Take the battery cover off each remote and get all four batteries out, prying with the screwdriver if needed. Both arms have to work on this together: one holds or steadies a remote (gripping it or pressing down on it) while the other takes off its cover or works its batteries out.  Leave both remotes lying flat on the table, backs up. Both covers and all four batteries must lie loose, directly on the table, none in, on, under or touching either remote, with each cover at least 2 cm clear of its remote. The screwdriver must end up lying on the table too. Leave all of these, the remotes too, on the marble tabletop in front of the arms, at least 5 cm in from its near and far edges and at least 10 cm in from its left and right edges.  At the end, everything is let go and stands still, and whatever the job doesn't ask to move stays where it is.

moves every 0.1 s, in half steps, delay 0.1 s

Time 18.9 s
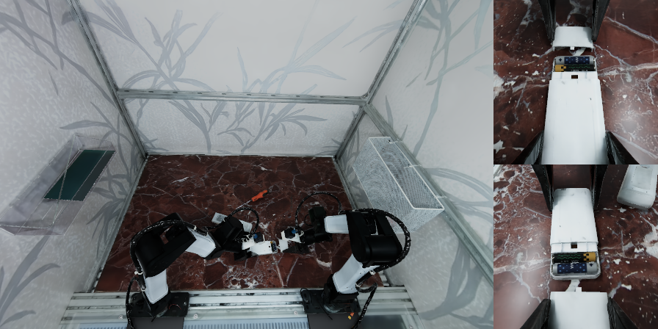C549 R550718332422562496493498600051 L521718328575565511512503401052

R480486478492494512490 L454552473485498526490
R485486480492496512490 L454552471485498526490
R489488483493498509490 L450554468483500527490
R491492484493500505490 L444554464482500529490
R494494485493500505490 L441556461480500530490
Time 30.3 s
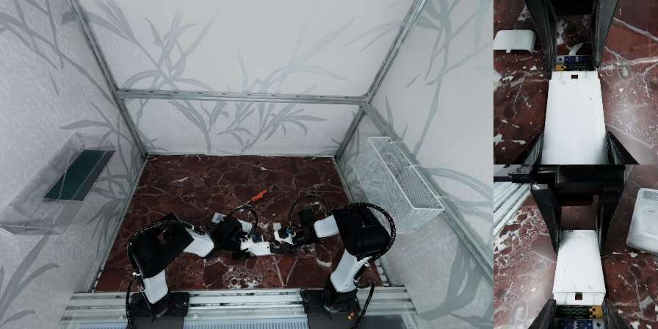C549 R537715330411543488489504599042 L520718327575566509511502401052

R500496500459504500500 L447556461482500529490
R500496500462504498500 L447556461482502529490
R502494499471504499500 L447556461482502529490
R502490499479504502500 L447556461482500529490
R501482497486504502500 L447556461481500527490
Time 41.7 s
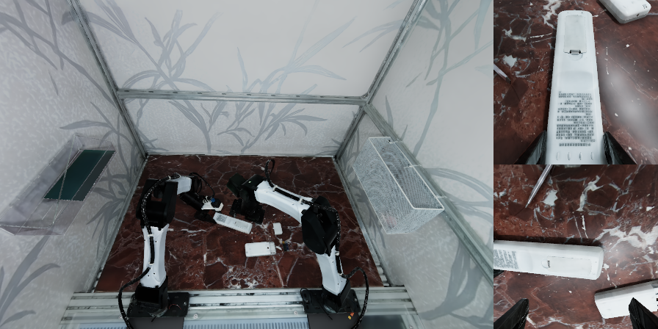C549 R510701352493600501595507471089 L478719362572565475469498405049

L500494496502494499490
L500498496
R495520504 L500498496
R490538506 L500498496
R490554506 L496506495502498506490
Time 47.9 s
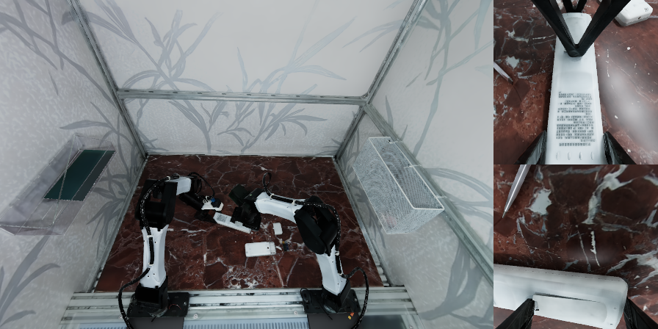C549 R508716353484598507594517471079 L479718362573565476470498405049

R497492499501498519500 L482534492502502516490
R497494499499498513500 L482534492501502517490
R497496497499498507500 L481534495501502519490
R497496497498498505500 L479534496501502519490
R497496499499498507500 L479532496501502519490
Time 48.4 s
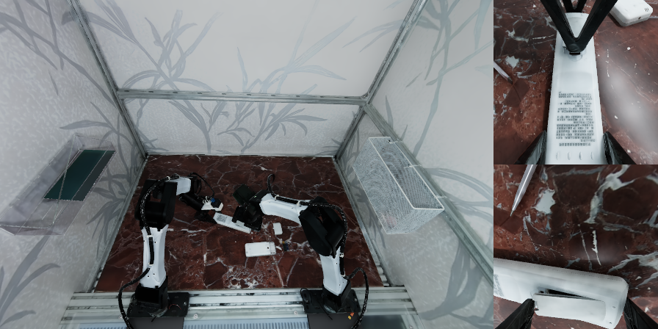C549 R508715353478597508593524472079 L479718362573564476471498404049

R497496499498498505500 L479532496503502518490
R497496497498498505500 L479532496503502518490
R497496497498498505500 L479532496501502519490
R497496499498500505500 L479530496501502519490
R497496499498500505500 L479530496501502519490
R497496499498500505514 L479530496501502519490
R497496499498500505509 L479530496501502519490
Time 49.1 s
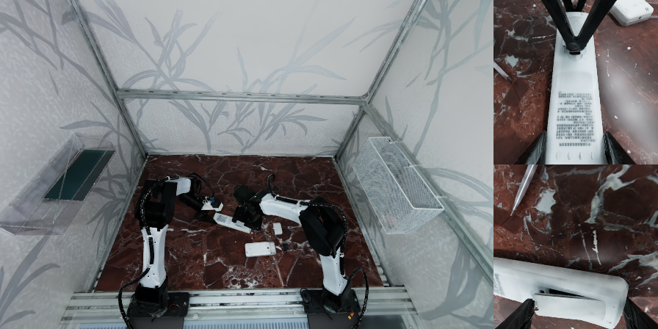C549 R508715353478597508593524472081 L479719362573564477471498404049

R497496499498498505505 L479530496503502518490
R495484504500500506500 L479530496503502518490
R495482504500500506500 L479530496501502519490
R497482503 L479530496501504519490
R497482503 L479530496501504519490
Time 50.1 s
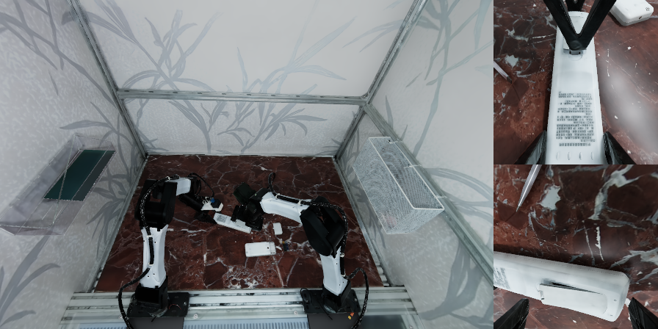C549 R508712353475597507593526476089 L479719362573564477471498404049

R483452507550416506495 L479530496501504519490
R483474505554410504492 L480530498501504519490
R478480509556406505492 L480528498501504519490
R473478513560404510492 L479530496501502519490
R468472517564404513492 L479530496501502519490
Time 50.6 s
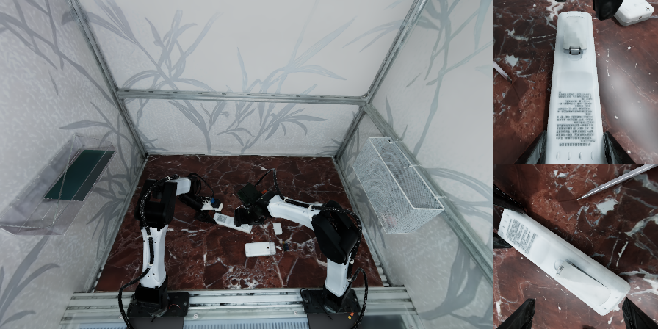C549 R507708353467593515592529528077 L479719362573564477471498404049

R467472520564404515492 L479530496501504519490
R463474521565402517492 L479530496501504519490
R466476523561410516492 L479530496501502519490
R467478520556416516492 L479530496501504519490
R467478515547430515492 L479530496501504519490
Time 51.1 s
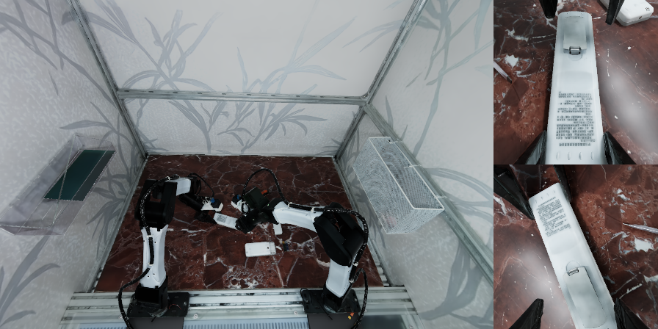C549 R506710354453586519560516578062 L479719362573564477471498404049

R469482513541442516492 L479530496501504519490
R473490509531456513492 L479530496501504519490
R478500505523466510492 L479530496501502519490
R481500506516478508492 L479530496501502519490
R484502504509486507492 L479530496501504519490
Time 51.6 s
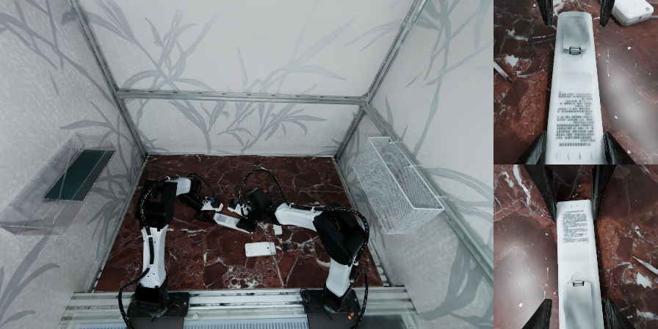C549 R503710355443580519534502594047 L479719362573564477471498404049

R488502503505492507492 L479530496501504519490
R490502502504494505492 L479530496501504519490
R492502501502496504495 L480530498501504519490
R492502501 L479530496501502519490
R492502501 L479530496501504519490
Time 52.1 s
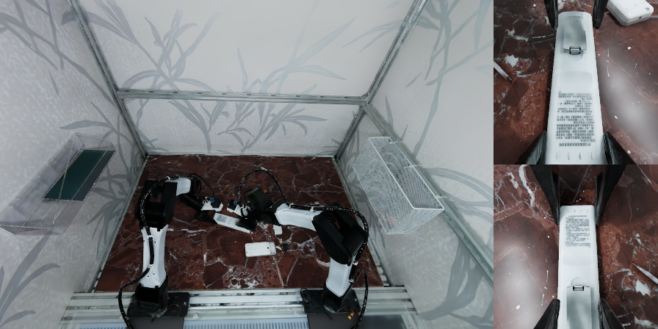C549 R502710355441579519531500595035 L479719362573564477471498404049

R494500502 L479530496501504519490
R496498502 L480530498501504519490
R497498503 L480530498501504519490
R499498503 L479530496501502519490
L479528496501504519490
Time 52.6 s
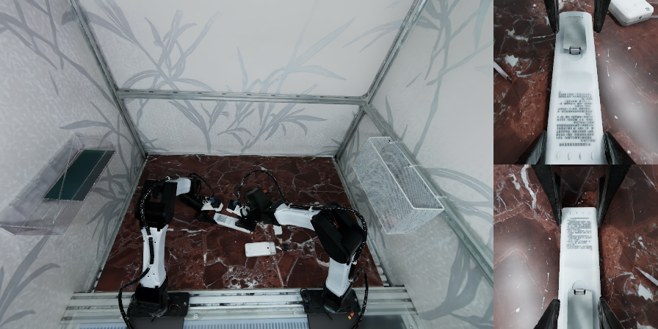C549 R501710355440578518530501596035 L479719362573564477471498404049

L479528496501504519490
L479530496501504519490
R501504502 L479530496501504519490
R501510502 L479530496501504519490
R501514502 L479530496501504519490
R500518500 L479530496501504519490
R502520499 L479530496501504519490
R503522497 L479530496501504519490
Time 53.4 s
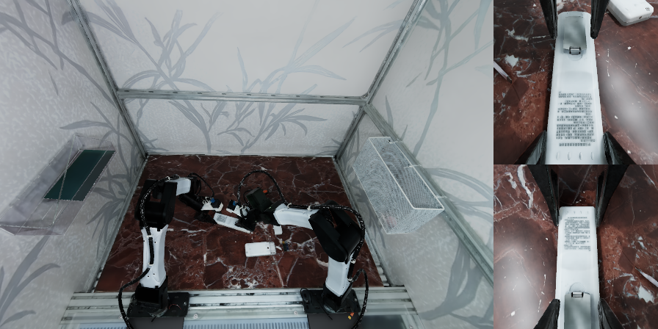C549 R501711356440578518530500595035 L479719362573564477471498404049

R505518496 L479530496501504519490
R505512496 L479530496501502519490
R503508497 L479530496501504519490
R503506497 L479530496501504519490
R504508494 L480528498501504519490
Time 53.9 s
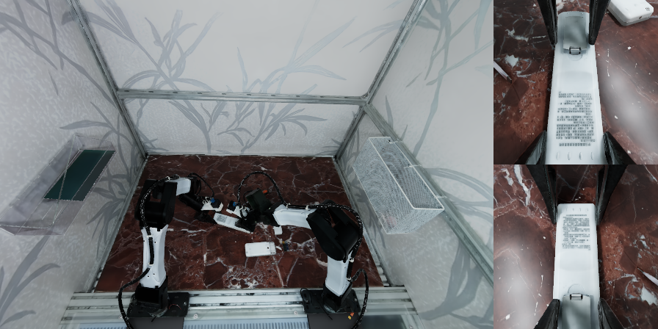C549 R501713356440578519530500595035 L479719362573564477471498404049

R504508494 L479530496501504519490
R504508494 L479530496501504519490
R501504497 L479530496501504519490
L480530498503504518490
L479530496501502519490
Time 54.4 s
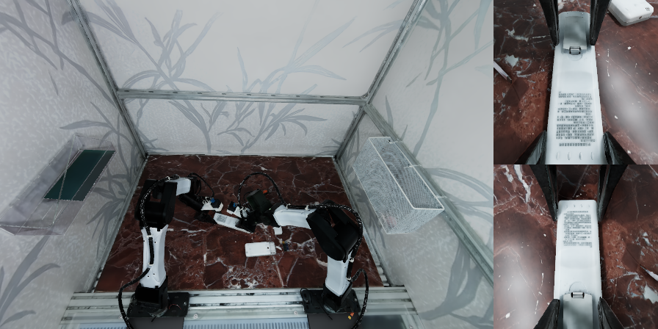C549 R502714356440578518530501595035 L479719362573564477471498404049

L479530496501504519490
L479530496501504519490
R500500500500500500495 L479528496501504519490
R500500500500500500495 L479530496501504519490
R500500500500500500490 L480528498503504518490
R500500500500500500490 L479530496501504519490
R500500500500500500490 L479530496501504519490
R500500500500500500490 L479530496501504519490
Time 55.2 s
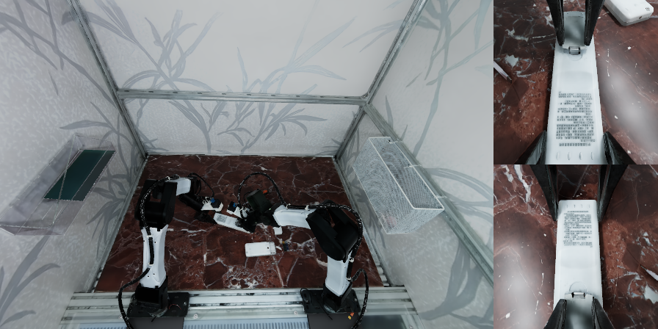C549 R502714356440578518530501595024 L479719362573564477471498404049

R500500500500500500495 L479530496501504519490
R500500500500500500495 L479530496501504519490
R498494501500500500495 L479530496501504519490
R496488502500500500505 L480528498503504518490
R488486503 L479530496501502519490
R479484506 L479530496501504519490
R476480510 L479530496501504519490
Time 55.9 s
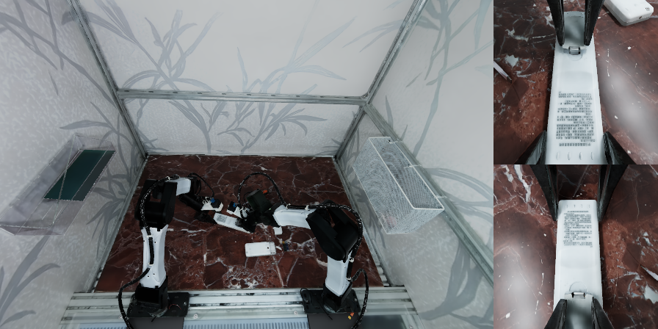C549 R501714356440578518530501595023 L479719362573564477471498404049

R470478512 L479530496501504519490
R471472514 L479530496501504519490
R471466514506500504500 L479530496501504519490
R475454512507500506500 L481530495503504518490
R477442512507500506500 L481530495503504518490
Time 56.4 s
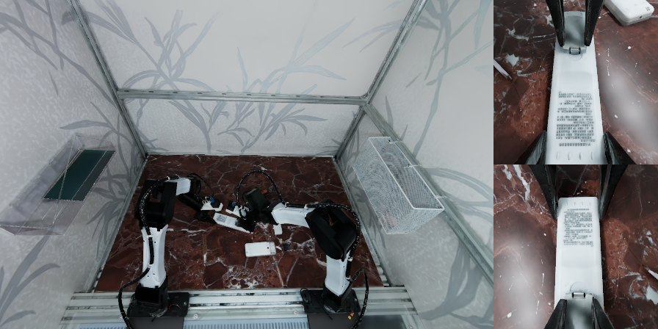C549 R501714356442580516530503595023 L478719362573564477472498404049

R488428522507500508500 L481530495503504518490
R501414534507500508500 L481530497501504519490
R533428564510500509500 L481530497503504518490
R563442591511500511500 L480530498504504520490
R576472601513502510500 L476530495504506520490
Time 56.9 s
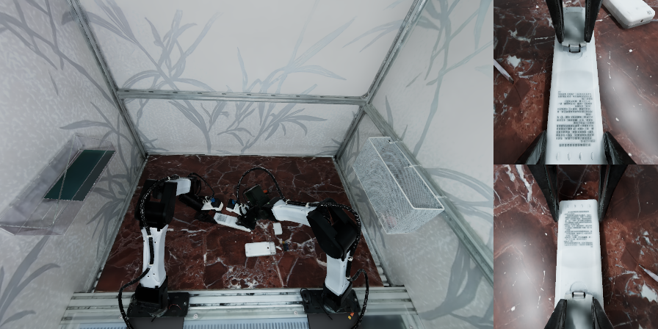C549 R502712357441580512528506596023 L479718363575563478474498404049

R583506602514506503500 L473532487503510523490
R576532592517510493500 L464534476502514525490
R577546587516514487500 L463532468501516523490
R576548579518520482500 L463530463500518522490
R575552577519522477500 L463530463502520521490
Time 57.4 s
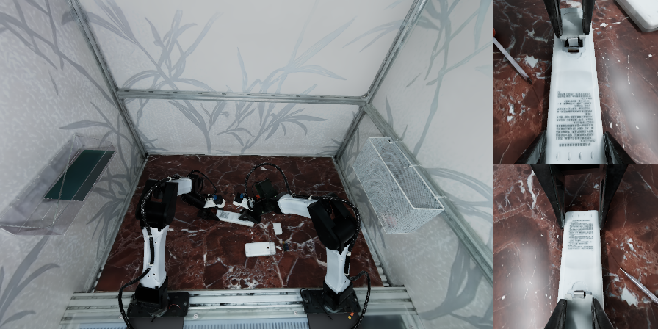C549 R505711362430571504518512598023 L481719366575563482479498402049

R574548576518524475500 L464530461502522521490
R573546574518526475500 L464530461501522519490
R573546574517526473500 L464530461501522519490
R573546574519526473500 L464530461501522519490
R574546571516526472500 L466530460501522519490
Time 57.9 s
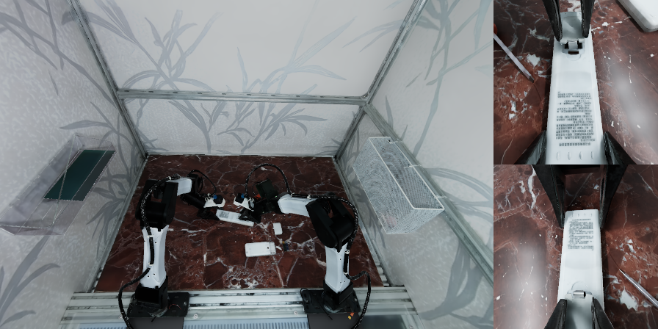C549 R505712363428570504517512598023 L481719367575564483480498402049

R574546571516526472500 L466530458501522519490
R576546570516526472500 L466530458501522519490
R576546570516526472500 L467530457501522519490
R576546570516528472500 L467530457501522519490
R576546570516528472500 L467530457501522519490
R567542557517528473500 L467530457501522519490
R554536543518528475500 L467530457501522519490
R547532530519528477500 L467530457501522519490
R537526517517528478500 L467530457501522519490
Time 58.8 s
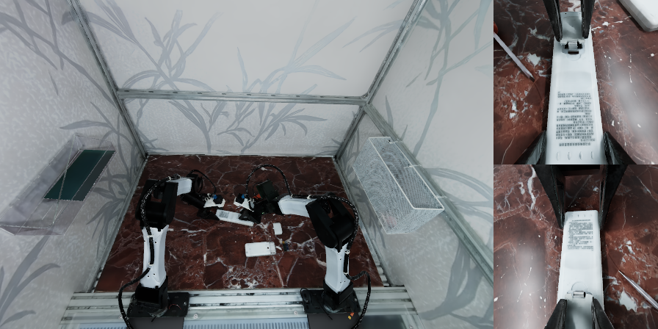C549 R505712363427568506517510598023 L481719367575564483480498402049

R528522504514526481500 L467530457501522519490
R519518494508524484500 L467530457499520520490
R519518499505520485500 L468530459498518520490
R513514490502518488500 L466530460496516521490
R508510484499514492500 L466532460494514522490
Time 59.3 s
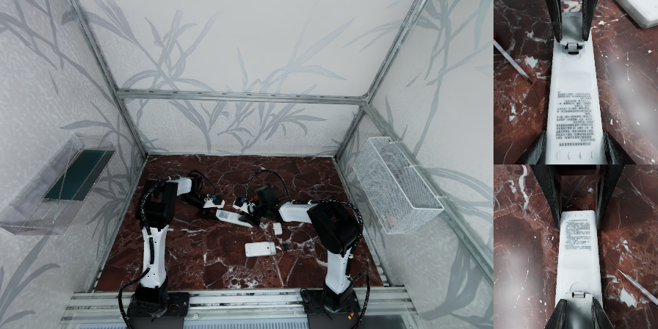C549 R504713362429569516524501597024 L481718366575563482476502403049

R504508479499512492500 L468532459494514522490
R506508482497510493500 L469532461494514522490
R505506481495508493500 L470532463494512522490
R504504479496508495500 L470532465494510522490
R501504476496506495500 L471532466494510522490
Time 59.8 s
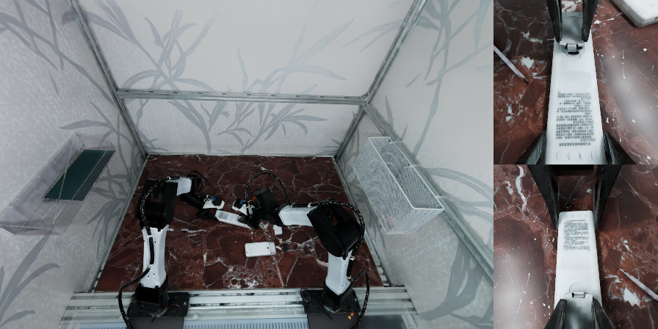C549 R504713360430569521527499596024 L480718366575563481474502403049

R498502473494506496500 L471532466494510522490
R494500470495504498500 L472532468494510522490
R494498470493504499500 L473532470494508522490
R498498473493502499500 L472530475496508521490
R499498477493502499500 L473530476496508521490
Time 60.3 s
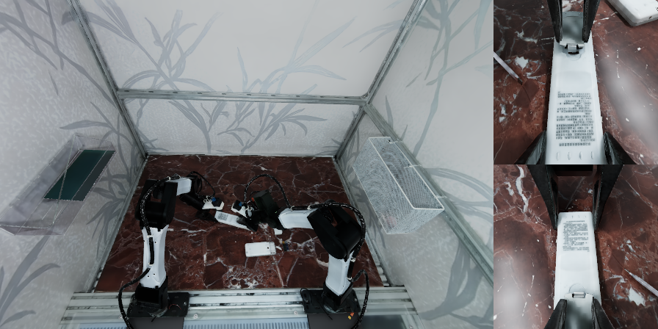C549 R503713359431568523529498596024 L480718364574564480473501404049

R499498477493502499500 L474530478496506521490
R500498478493500499500 L474530478498506520490
R498498479494500496500 L475530480498506520490
R499498481495500498500 L475530482498506520490
R500498485 L476530484498506520490
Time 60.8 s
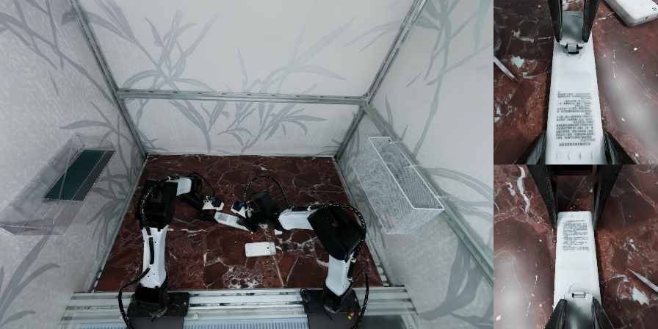C549 R503713357431569523530498595024 L479719363574564478472499404049

R502498488 L478530488499506518490
R500498496 L477530492501504517490
L478530494502504516490
L477530496502504516490
R501496502 L477530496501502517490
